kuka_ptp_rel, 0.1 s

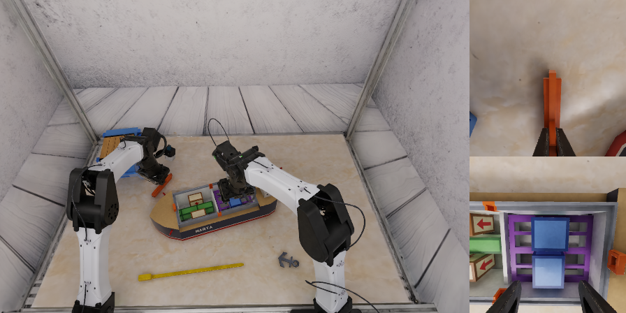R joints 38 112 94 -57 6 20, 359 -56 116, 28 9 -96, 28 -96 -1, 61. L joints -9 130 108 -59 4 21, 471 226 41, 15 -8 -99, -50 -87 0, 6. Camera -136 -49 865, 66 -1 -75, -2 -100 -1

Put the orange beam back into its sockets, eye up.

R: PTP_REL {A1 0.00, A2 0.00, A3 0.00, A4 0.00, A5 -0.09, A6 0.00}
R: GRIP(62.1)
L: PTP_REL {A1 -0.01, A2 -0.37, A3 0.92, A4 -1.20, A5 0.01, A6 -0.01}
L: GRIP(0.0)
